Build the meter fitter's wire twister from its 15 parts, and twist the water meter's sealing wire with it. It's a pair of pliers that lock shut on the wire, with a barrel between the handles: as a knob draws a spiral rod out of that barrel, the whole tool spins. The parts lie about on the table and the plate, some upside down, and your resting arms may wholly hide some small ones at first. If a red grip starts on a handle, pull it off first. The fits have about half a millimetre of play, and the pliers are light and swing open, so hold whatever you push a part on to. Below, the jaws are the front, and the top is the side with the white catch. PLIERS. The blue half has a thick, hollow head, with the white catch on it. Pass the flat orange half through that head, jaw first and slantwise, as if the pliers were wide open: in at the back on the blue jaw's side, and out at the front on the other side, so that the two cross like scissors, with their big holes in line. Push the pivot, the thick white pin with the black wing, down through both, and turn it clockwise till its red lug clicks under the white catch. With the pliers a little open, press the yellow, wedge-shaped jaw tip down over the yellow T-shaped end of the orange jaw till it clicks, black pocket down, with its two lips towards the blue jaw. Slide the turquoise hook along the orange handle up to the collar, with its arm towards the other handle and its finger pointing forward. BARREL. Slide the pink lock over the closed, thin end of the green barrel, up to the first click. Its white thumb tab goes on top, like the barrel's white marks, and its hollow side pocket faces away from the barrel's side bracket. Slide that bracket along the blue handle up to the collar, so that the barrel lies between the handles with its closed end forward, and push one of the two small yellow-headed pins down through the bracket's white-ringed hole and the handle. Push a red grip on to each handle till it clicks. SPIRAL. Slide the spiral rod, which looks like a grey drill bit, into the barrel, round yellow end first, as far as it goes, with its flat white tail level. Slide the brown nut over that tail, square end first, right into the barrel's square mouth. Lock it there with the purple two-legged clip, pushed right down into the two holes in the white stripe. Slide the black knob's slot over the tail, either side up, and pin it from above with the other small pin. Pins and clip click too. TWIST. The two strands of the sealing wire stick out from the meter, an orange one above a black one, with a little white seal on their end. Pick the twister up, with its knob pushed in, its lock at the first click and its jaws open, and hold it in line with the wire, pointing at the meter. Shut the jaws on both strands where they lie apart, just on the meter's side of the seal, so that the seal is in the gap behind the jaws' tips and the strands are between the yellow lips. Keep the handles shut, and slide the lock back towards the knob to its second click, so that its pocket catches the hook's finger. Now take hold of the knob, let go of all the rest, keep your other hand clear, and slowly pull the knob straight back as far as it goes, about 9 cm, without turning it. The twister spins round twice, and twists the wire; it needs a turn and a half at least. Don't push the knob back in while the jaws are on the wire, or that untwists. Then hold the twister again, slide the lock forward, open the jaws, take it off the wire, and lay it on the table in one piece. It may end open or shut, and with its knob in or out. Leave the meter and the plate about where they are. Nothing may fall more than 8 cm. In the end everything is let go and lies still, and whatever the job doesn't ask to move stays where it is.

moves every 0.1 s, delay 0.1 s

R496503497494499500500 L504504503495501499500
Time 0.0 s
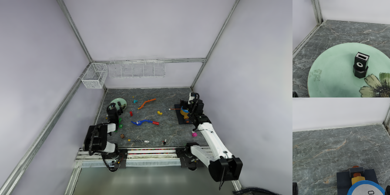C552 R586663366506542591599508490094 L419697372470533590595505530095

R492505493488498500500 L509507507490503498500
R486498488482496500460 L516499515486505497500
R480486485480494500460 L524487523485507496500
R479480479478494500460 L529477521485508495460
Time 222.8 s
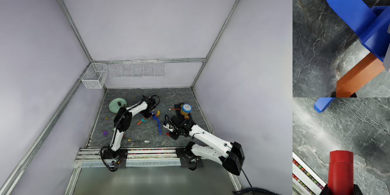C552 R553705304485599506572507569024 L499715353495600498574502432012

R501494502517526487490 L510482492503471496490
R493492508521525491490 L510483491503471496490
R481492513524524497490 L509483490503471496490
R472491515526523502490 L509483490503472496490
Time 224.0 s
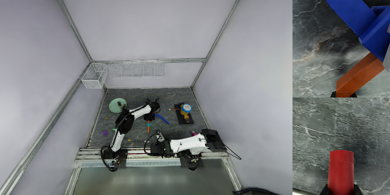C552 R527711296497583556595485527024 L505716344494600496600506503012

R464493503516511521490 L509482497504483494490
R469495505513508518490 L508487499504489494490
R474498508512506515490 L506491500504493494490
R477499507511504512490 L506492500504496495490
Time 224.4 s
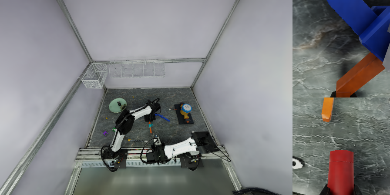C552 R519714295490576564598497519024 L505718343496600496599505516012

R483500509509502508490 L506490501504498495490
R487498512507501506490 L506488501504499495490
R491498514507500504490 L504488500503499496490
R495500514507499501490 L503489500503499496490
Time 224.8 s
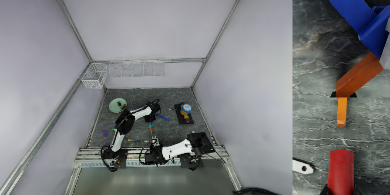C552 R515716295486575565598503518024 L506719343497600497598504517012

R499502515507500499490 L502489499502499497490
R501500516507500498490 L502489499502499497490
R502498517507501498490 L501489499502500497490
R503496517507501498490 L501489498
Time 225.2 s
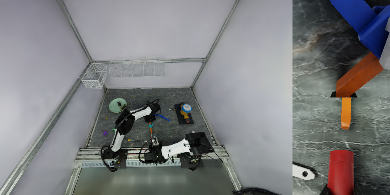C552 R514718297487575565598503517024 L506719343497600498598503517012

R503496514507500499490 L501488498
R503496512507500499490 L501488498
R502495510507500499490 L501488498
R501493510507500499490 L501488499
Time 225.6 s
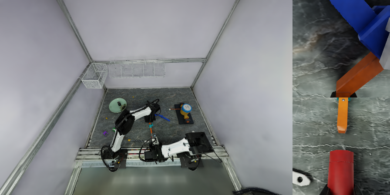C552 R515719298487574566598502517024 L506719343498600498598503517012

R501493510507500499490 L502489500
R501493510507500499490 L502492500
R501494509506500500490 L501496500
R500496507504500500490
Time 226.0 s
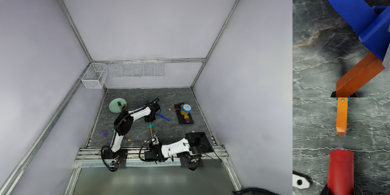C552 R515718299487572568598501517024 L506716343499600499599501517012

R500497504
R500499501
R500499500
hold
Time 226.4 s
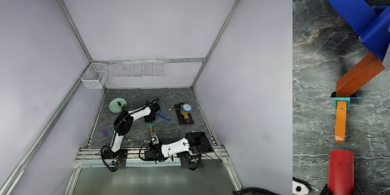C552 R515717301487570570598500518024 L506716343499600499598501517012

hold
R499500500
R498501501
R497501503499501502490
R496501504499502502490
R496501504
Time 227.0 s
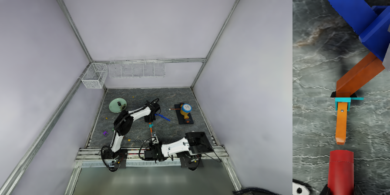C552 R515717301487570570599501517024 L506716343499600499598501517012

R497501503
R497501502
R497501500
R497502500
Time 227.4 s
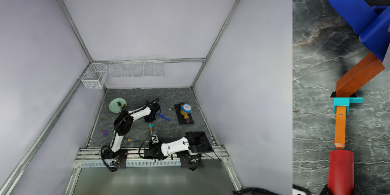C552 R514717302488570570599502516024 L506716343499600499598501517012

R498502499
R498502499
R498502499
R498502499
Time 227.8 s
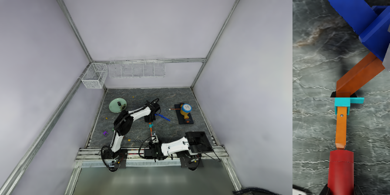C552 R514717303487570570599502516024 L506716343499600499598501517012

R498501499
hold
R498499499
R498499499
R498499499
R498499499
hold
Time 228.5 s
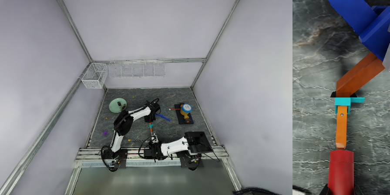C552 R514717303487570570599502516024 L506716343499600499598501517012

hold
hold
hold
R502500502498500500490
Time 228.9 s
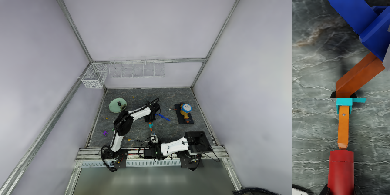C552 R514717302487570570599502516025 L506716343500600499598501517012

R503500505
R502499507
R500498506
R500497506
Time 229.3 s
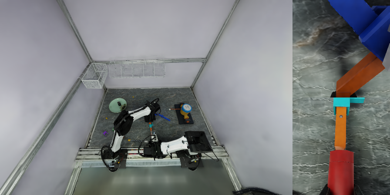C552 R514718304489572569599501515024 L506716343500600499598500517012

R500497507 L500500499499500501490
R500497506
R499498503
R498500500 L498503497
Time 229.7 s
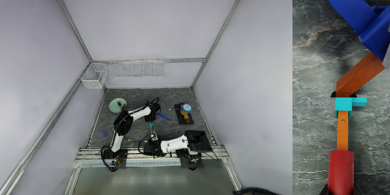C552 R514717306489572569599501515024 L507715344500600501598500517012

L498503496
L498503497
L499503497
L499503497
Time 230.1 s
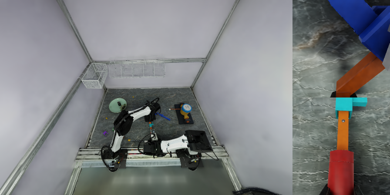C552 R513717306488571569599501515024 L506715344499600501598501517012

L500503497
L500503497
L501503497
L501503497
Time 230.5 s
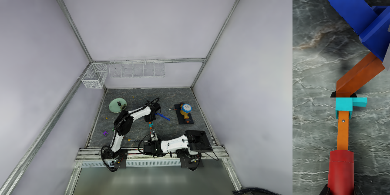C552 R513717306488571569599502516024 L506715344498600501598502517012

L501502497
L501502498
L500501498
L500501498
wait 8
R501501498 L500501498500500499490
R502501495 L500501498501501499490
R502501495500501499490
